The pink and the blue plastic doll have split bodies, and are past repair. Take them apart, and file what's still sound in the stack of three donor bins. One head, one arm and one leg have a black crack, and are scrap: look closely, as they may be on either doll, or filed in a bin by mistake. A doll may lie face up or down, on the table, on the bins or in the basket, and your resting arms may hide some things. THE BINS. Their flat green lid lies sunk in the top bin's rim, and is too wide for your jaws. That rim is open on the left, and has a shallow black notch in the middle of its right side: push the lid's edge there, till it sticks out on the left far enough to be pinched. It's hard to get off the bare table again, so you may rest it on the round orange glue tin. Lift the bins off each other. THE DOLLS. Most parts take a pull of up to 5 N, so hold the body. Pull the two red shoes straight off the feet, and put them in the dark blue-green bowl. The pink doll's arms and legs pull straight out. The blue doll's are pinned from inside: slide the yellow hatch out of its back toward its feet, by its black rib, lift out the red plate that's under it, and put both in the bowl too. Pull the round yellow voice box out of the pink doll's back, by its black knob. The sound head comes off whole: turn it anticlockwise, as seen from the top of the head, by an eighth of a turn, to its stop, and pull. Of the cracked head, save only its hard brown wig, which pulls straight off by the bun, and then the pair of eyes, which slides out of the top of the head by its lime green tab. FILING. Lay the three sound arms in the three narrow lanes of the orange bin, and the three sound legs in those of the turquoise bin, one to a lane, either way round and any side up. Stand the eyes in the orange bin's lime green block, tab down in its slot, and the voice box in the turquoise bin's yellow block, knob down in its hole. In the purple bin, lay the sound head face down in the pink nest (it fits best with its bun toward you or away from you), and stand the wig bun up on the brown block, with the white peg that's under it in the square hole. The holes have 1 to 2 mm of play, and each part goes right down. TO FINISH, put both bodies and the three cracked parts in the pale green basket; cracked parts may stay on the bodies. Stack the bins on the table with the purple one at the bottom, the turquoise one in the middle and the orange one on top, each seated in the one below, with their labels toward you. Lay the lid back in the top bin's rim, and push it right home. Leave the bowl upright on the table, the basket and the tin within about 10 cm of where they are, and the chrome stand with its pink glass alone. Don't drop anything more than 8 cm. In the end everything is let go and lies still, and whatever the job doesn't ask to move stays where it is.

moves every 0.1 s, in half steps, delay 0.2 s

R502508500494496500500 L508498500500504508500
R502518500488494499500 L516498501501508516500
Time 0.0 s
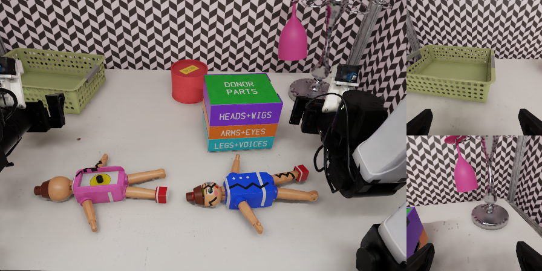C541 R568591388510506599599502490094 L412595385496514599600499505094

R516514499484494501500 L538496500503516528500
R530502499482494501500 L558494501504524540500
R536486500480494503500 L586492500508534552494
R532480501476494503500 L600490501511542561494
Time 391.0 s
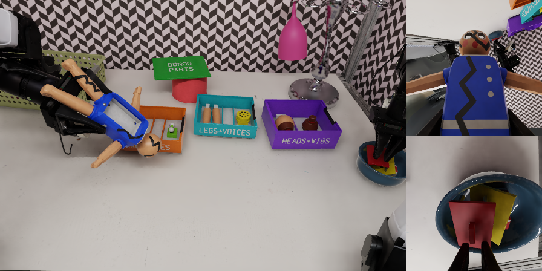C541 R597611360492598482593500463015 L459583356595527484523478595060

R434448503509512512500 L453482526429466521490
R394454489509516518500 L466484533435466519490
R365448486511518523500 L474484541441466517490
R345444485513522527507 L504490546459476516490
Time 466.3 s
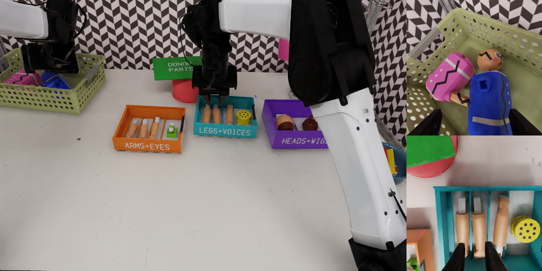C541 R505609402504595529600496497024 L394601429442563552579527555073

R482484499514506505500 L498444502508500500500
R504484508510508504500 L498444504510500500500
R507478512510508504500 L500446504512500501500
R505474512510506504500 L500448504510500500500
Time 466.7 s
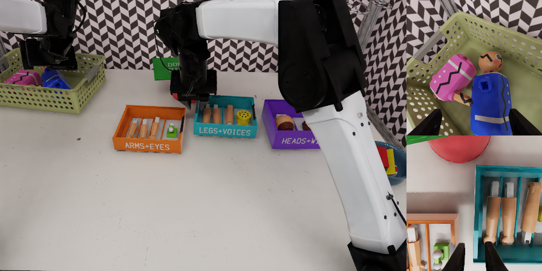C541 R498609399504595532600497499024 L394600429442564551579527555073

R505474512508506504500 L500450504510500500500
R506476510508504504500 L500452504510500500500
R504474510508504504500 L500464504508500500500
R504476510508504504500 L500484502
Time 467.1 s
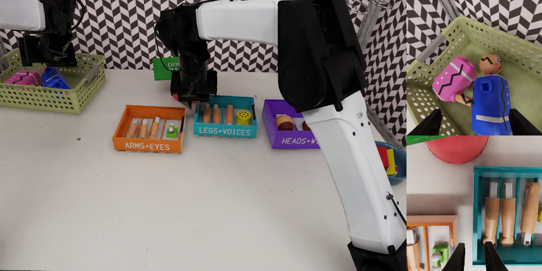C541 R498609399504594533600497498024 L394596429442562553579526556073

R504480508506504504500
R504490506 L500510500
R504500502 L500510500
R502508500 L498510500
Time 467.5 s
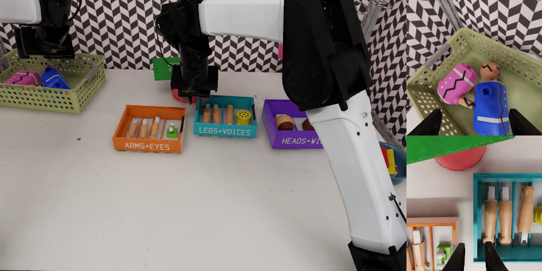C541 R498605400502593537600499496024 L394592430442561555579524556073

R500508498 L498510500
R498506498 L500510500
R498506498 L500510500
R498506498 L500510500
R498504498 L500510500
R500504498 L500510500
R500504498 L500508500
R498504498 L498510500
R500504498 L498508500
R500504498 L500508500
R500504498 L500508500
R500504498 L500508500
R500504498 L498508500
R498504498 L500506500
L500504500
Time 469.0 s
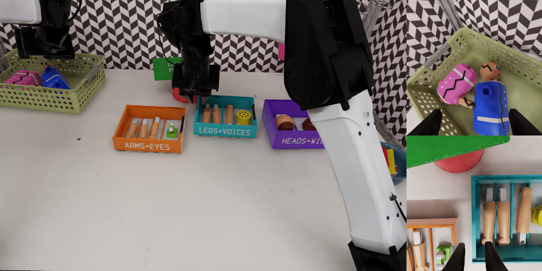C541 R499606400502593537600499496024 L394593430442561554579525556073

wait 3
R498510506
R495520512502500502500
R495530516
R495540518
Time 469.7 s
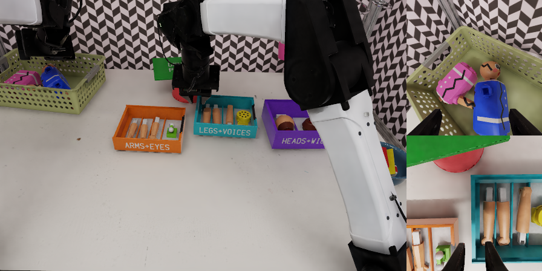C541 R498606401502593537600499496024 L394593430442561554579525556073

R497542518
R499546518
R503546518
R505544518496498498500
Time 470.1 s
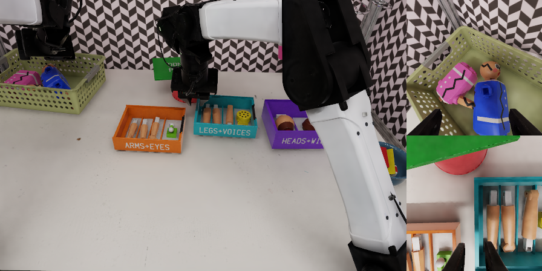C541 R497609402501592538600500495024 L394593430442561554579525556073

R503542516
R503542516
R501534514
R501528512
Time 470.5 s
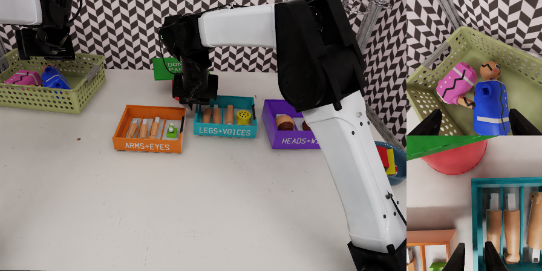C541 R498614404503593537600499495024 L394593430442561554579525556073

R502524508
R502524506
R502522504
R502522504
